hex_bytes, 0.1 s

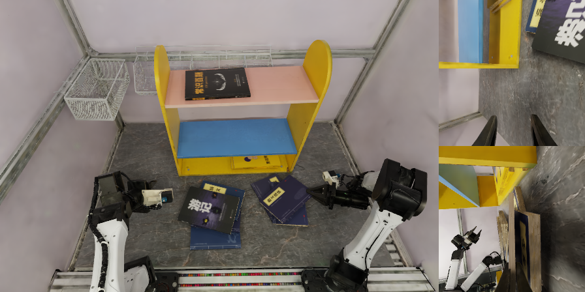R 358 818 443, -90 25 35, 23 97 -8, 6. L -227 701 395, 32 63 71, 7 73 -68, 36. Camera 872, 0 77 64, 100 0 0

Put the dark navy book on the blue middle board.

8027718307BB81A841FFF8008008008008008009A0
